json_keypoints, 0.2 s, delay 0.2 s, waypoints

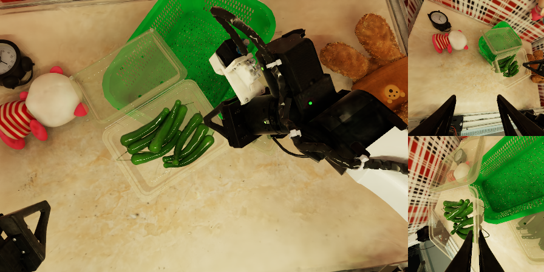R 332 -31 211, 25 67 -70, 45 -72 -53, 12. L 199 243 299, 63 -19 -76, 9 -95 31, 72. Camera 152 4 749, 27 -3 -96, -12 -99 0
{"right": {"points": [301.5, -110.8, 294.7, 324.9, -19.2, 219.1, 339.2, -42.4, 202.2]}, "left": {"points": [123.5, 265.2, 389.6, 202.9, 199.1, 313.2, 194.8, 286.0, 284.8]}}

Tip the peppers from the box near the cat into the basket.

{"right": {"points": [336.6, -114.2, 301.4, 367.2, -28.3, 222.1, 379.6, -49.5, 208.9]}, "left": {"points": [123.7, 264.9, 390.1, 202.7, 198.8, 313.3, 194.7, 285.8, 285.1]}}
